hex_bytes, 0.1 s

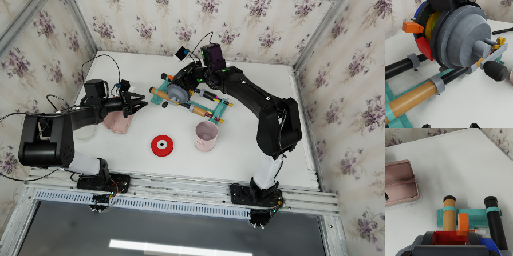R -39 613 586, -76 50 41, 46 -1 89, 56. L -189 686 521, 90 24 37, 38 -1 -92, 29. Camera 839, 2 87 50, 100 -2 0

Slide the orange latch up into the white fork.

7F87FE7E67F47F88007B0800800800800800800AB8
